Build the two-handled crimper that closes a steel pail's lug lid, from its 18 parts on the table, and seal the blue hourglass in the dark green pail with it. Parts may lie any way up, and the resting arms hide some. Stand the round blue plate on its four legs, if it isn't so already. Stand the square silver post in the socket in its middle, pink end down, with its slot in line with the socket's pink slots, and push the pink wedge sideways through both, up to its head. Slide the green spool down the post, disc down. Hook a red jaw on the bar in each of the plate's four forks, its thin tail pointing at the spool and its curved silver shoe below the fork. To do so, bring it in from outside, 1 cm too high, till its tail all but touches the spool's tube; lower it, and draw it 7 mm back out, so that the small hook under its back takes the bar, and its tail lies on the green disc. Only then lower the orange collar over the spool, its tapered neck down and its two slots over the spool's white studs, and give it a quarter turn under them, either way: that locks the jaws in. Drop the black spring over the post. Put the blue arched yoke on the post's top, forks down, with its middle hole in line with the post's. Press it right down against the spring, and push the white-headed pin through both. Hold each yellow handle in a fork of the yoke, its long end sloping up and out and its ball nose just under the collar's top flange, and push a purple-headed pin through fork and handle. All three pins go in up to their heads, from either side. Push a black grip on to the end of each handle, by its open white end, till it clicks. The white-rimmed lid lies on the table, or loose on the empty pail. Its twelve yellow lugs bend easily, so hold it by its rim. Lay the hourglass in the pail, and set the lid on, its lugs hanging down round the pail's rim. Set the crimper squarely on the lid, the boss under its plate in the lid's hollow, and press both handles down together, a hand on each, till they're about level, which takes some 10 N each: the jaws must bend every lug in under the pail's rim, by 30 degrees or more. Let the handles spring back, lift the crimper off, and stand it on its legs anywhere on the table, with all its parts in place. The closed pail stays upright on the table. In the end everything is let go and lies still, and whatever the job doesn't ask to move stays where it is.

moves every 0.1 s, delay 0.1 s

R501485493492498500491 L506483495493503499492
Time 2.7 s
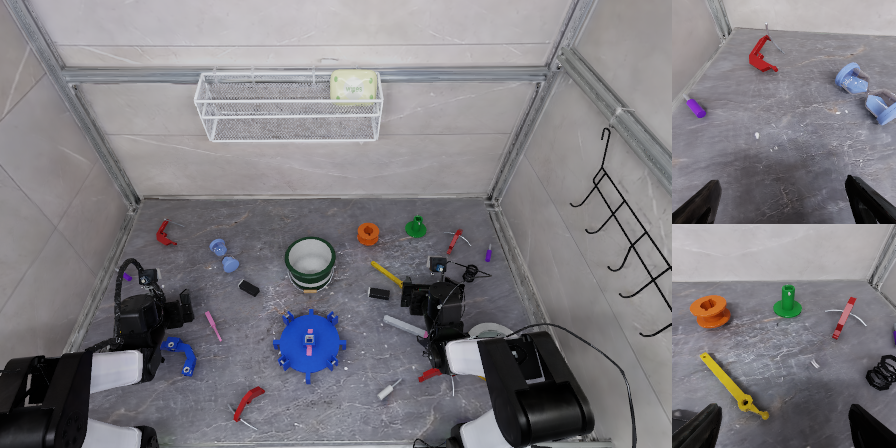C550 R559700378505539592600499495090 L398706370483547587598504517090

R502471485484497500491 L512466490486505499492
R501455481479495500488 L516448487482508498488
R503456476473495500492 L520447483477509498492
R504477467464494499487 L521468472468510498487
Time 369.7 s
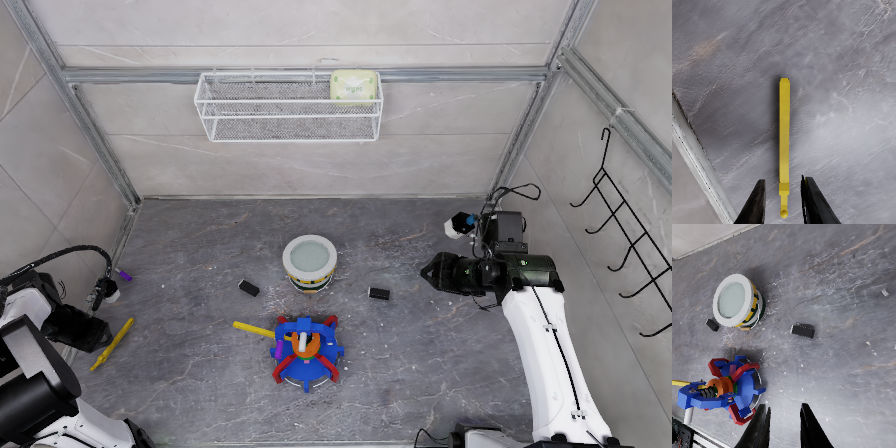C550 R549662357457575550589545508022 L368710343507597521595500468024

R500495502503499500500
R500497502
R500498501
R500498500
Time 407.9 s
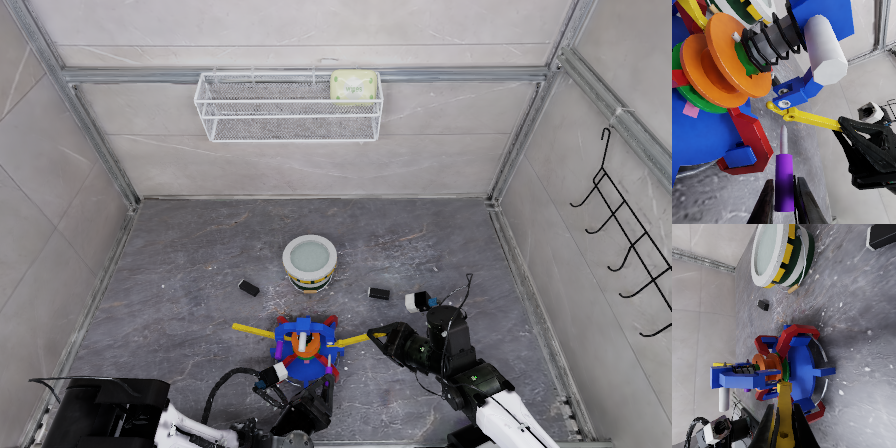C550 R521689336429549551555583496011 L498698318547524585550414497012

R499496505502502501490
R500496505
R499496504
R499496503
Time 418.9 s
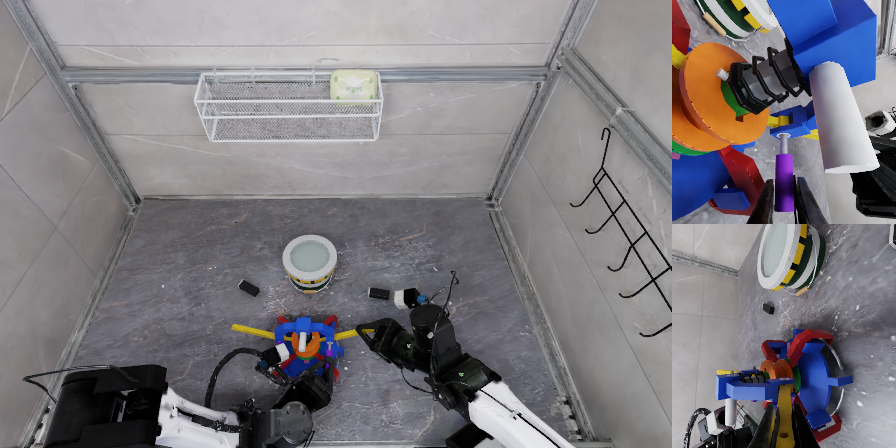C550 R515688338430548553555584496011 L498697326547526584550413499012

hold
hold
hold
hold
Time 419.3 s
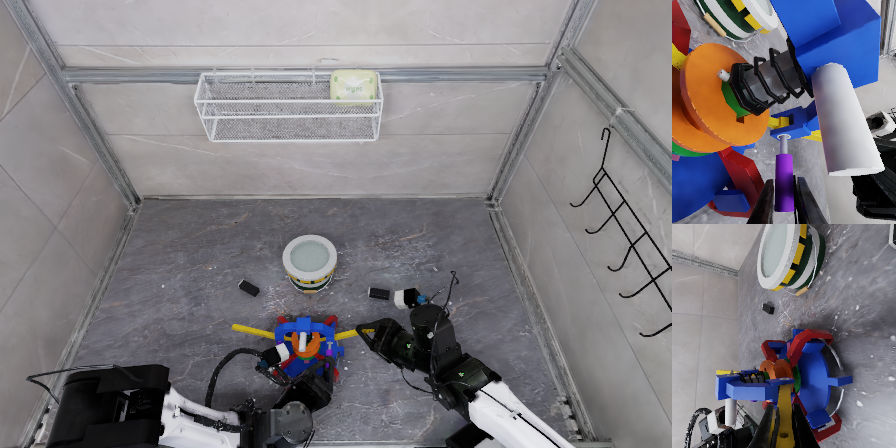C550 R515688338430548553555584496011 L498697327547526585550413499012

L500501503
L500501506500499501490
L500501506
L500501506
L500501506
L500501505
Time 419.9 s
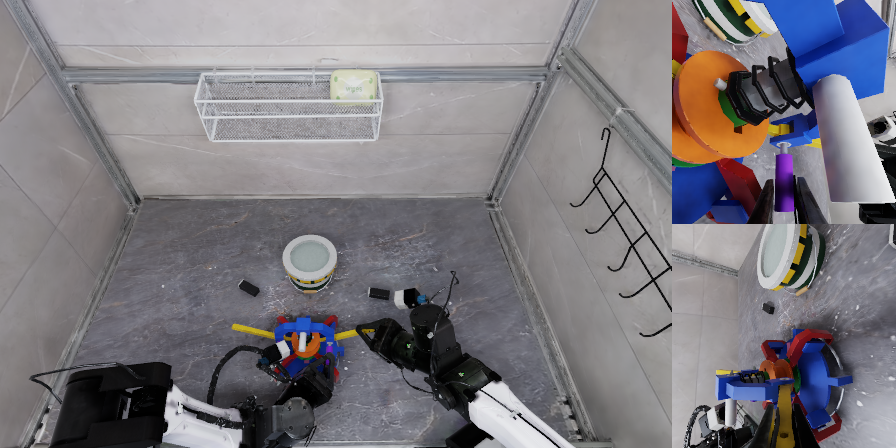C550 R515688338430548553555584496011 L498697328546526585550414499012

L501501506
L501501507499499500490
L501501506
L500501503
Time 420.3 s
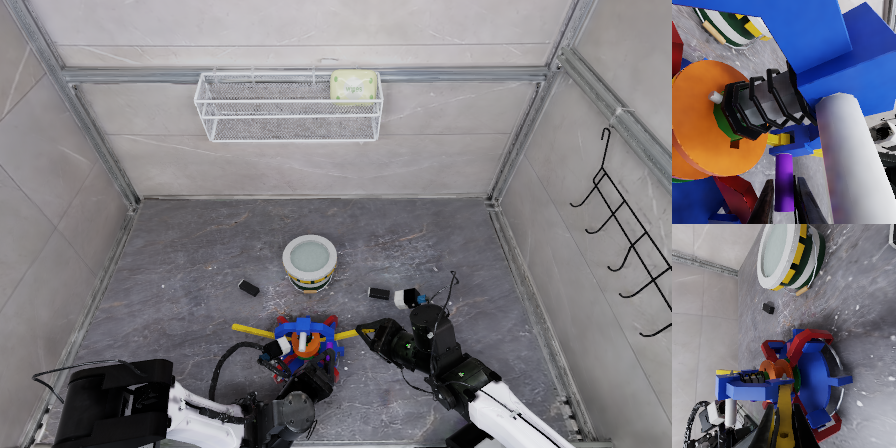C550 R515688338430548553555584496011 L498697331545526586550414500012

hold
hold
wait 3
R500501499500500500514 L500501501499500501514
R500501499500500500509 L499501501500500501511
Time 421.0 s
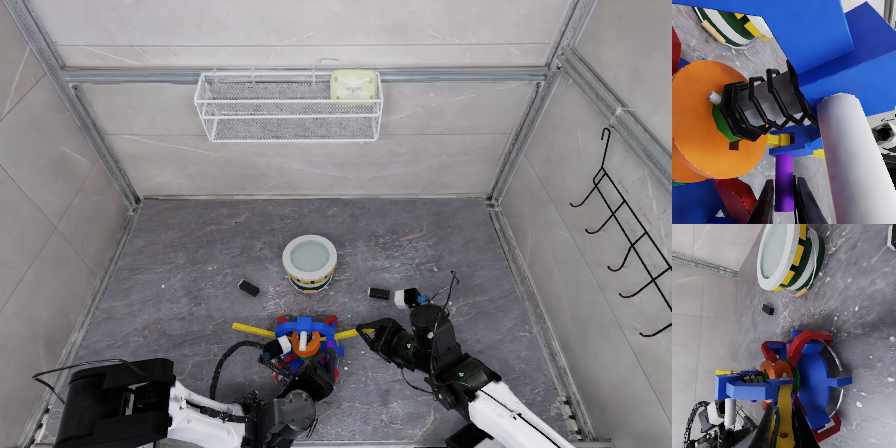C550 R515688338431548554555584496011 L498698331545526586550414500013

R500501499500500500507 L499501501500500500508
L500502497
L501502496
L500502496
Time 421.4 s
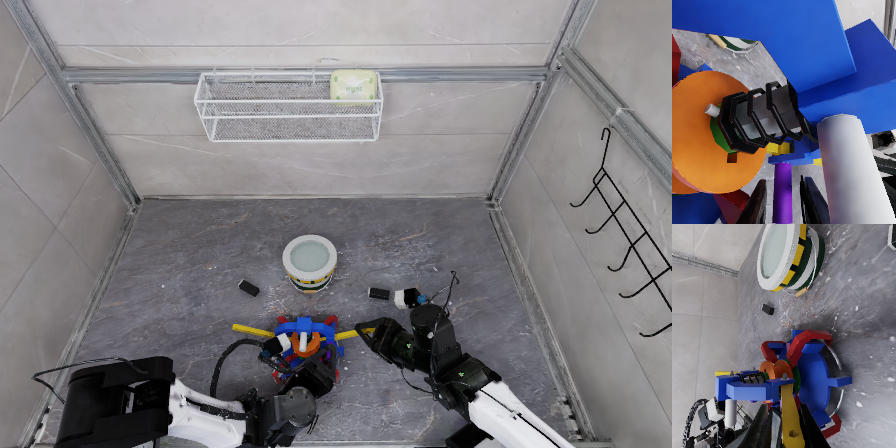C550 R515687338430548553555584496020 L498697332544526586550414500023

L500502496
R511495492 L495499488
R520489485499500499500 L491497481
R519490486 L491495483
R519493486497500498500 L488493486
R517493486497499497500 L487493489
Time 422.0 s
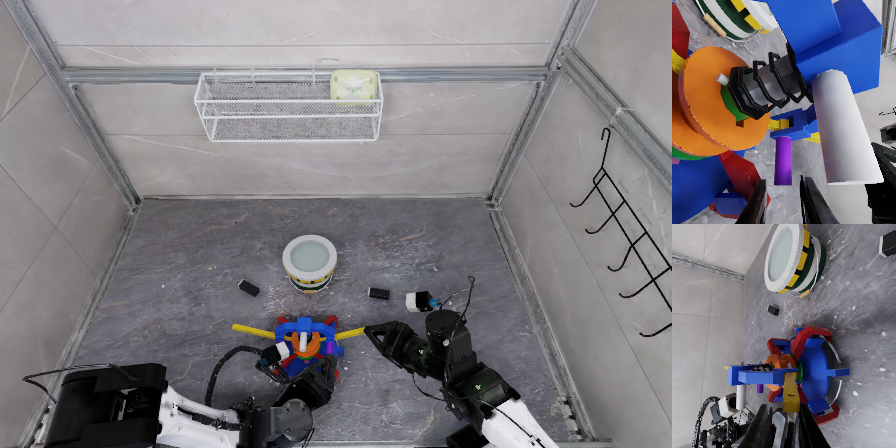C550 R520683335430546555553585497020 L498697327547526584550413499022

R517492486497499498500 L485495489500497501500
R515490487 L487495490
R508492491 L487496492500497502500
R503496495499498498500 L487498493500497502500
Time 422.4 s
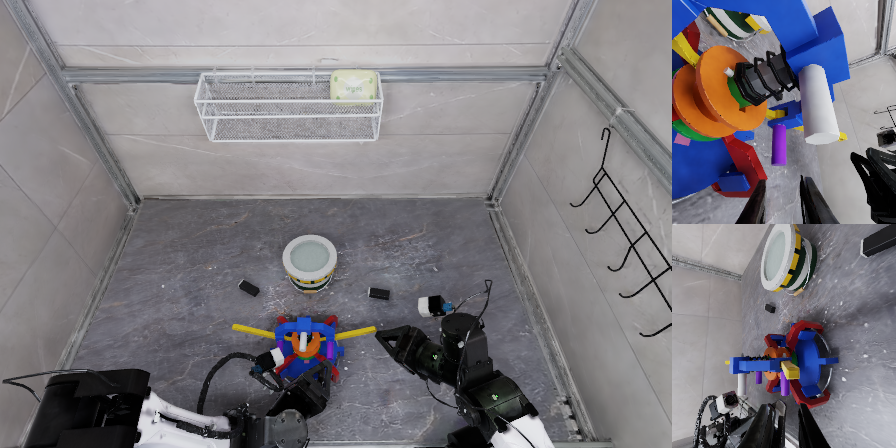C550 R525682332431547555554584495020 L496695323547526584549413499022

R501498497 L487499493500497502500
R501495500 L487498494501497502500
R501493501 L488498494501497502500
R500492501 L489497494501497501500
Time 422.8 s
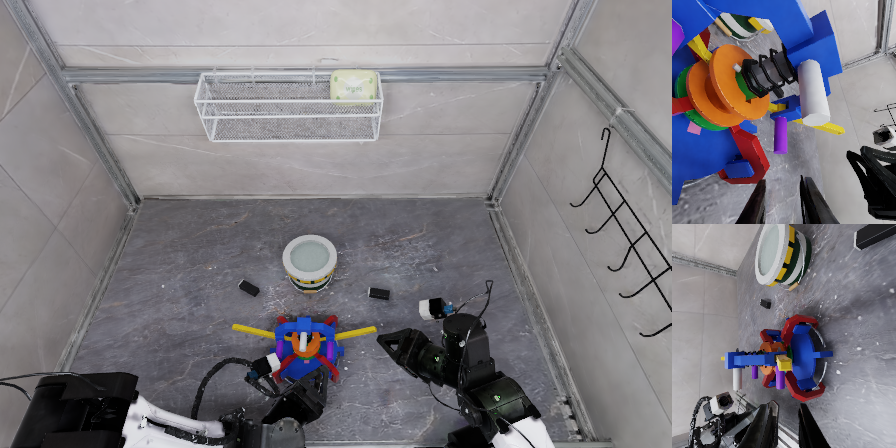C550 R526682330431550553555583494020 L494695320547527584550413499022

R500493502 L489498496501497501500
R500497502 L490498498501497501500
L491499501501497501500
L493499501501497501500
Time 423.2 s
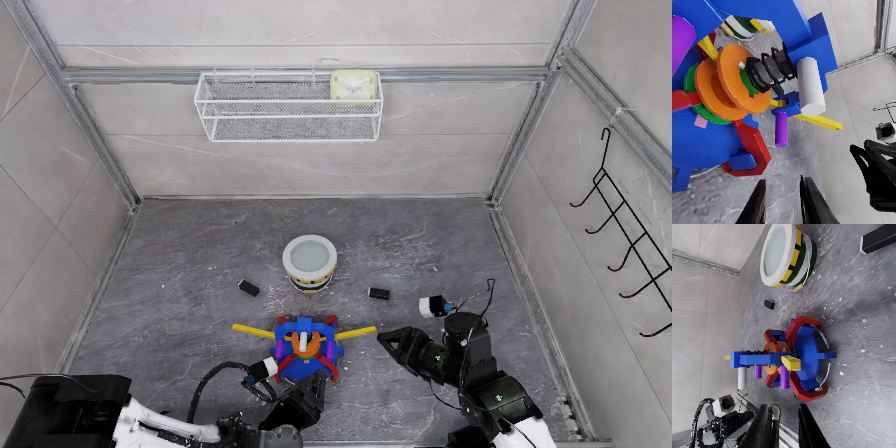C550 R525681330431549553555583496020 L493694318547527584550413499022

L493499501501497501500
L493499501
L494498501
L496498501
